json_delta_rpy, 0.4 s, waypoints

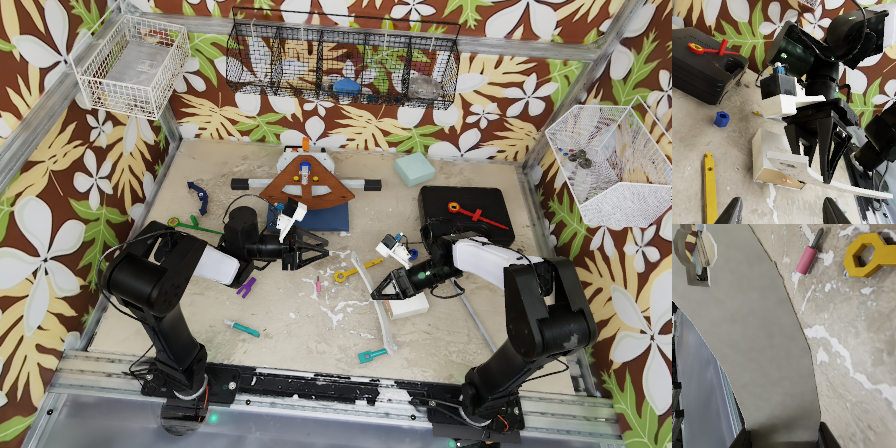R 208 -90 82, -24 81 -54, 48 -39 -79, 34. L 279 47 148, 9 -99 -6, -86 -11 49, 46. Camera -158 2 876, 57 2 -82, 8 -100 3

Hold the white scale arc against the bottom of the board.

{"right": {"position": {"x": 9.2, "y": -1.5, "z": 19.4}, "rotation": {"roll": 7.3, "pitch": -0.3, "yaw": 0.4}, "grip": 0.00}, "left": {"position": {"x": -0.9, "y": -18.2, "z": 3.2}, "rotation": {"roll": -2.9, "pitch": -0.4, "yaw": -4.5}, "grip": 0.49}}
